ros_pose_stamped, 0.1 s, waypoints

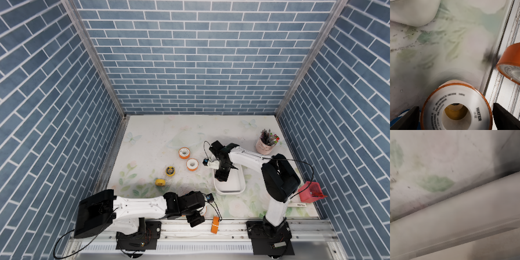R 269 -112 27, 0 -1 -100, 93 -36 1, 70. L 84 24 42, 17 -46 -87, -94 -34 0, 90. Camera -115 50 901, 63 -1 -78, 0 -100 1
right_pose: {position: {x: 0.2690, y: -0.1118, z: 0.0270}, orientation: {x: 0.825, y: 0.566, z: -0.002, w: 0.006}}
right_gripper: {position: 0.0698}
left_pose: {position: {x: 0.0839, y: 0.0241, z: 0.0417}, orientation: {x: 0.792, y: -0.555, z: 0.209, w: 0.144}}
left_gripper: {position: 0.0897}

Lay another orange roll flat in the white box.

right_pose: {position: {x: 0.2686, y: -0.1121, z: 0.0266}, orientation: {x: 0.826, y: 0.564, z: -0.005, w: 0.004}}
right_gripper: {position: 0.0286}
left_pose: {position: {x: 0.0841, y: 0.0242, z: 0.0415}, orientation: {x: 0.792, y: -0.556, z: 0.208, w: 0.143}}
left_gripper: {position: 0.0482}
